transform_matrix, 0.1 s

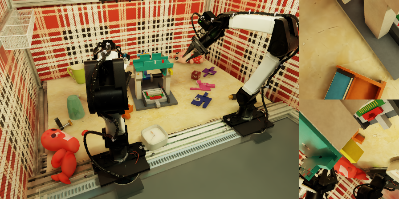R 250 -115 246, 16 74 -65, -70 -38 -60, 17. L 271 207 162, 52 -33 -79, -67 -73 -15, 61. Camera -517 394 640, 75 -32 -58, -39 -92 0
right matrix: 0.693 -0.703 0.157 0.250 -0.553 -0.380 0.741 -0.115 -0.462 -0.601 -0.652 0.246; gripper: 0.017
left matrix: 0.525 -0.670 0.525 0.271 -0.603 -0.728 -0.326 0.207 0.601 -0.145 -0.786 0.162; gripper: 0.061

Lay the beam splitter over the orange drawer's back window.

right matrix: 0.694 -0.703 0.157 0.250 -0.553 -0.380 0.742 -0.115 -0.462 -0.601 -0.652 0.246; gripper: 0.016
left matrix: 0.469 -0.808 0.357 0.273 -0.740 -0.580 -0.340 0.227 0.482 -0.105 -0.870 0.152; gripper: 0.062
